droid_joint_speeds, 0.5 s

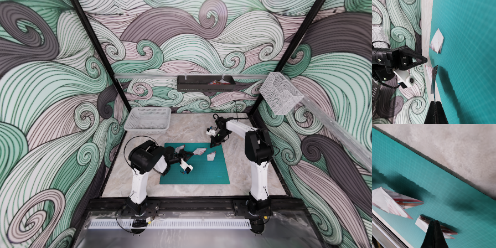R joints 15 128 97 -65 -27 -11, 367 -130 41, -20 42 -89, 36 -81 -46, 0. L joints -29 121 29 73 36 101, 304 18 46, 38 -89 -25, -11 23 -97, 1. Camera -58 59 800, 65 0 -76, 0 -100 0

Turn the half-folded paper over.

[0.00, 0.00, 0.00, 0.00, 0.00, 0.00, 1.00, 0.00, -0.01, 0.00, -0.04, 0.01, 0.00, 0.78]
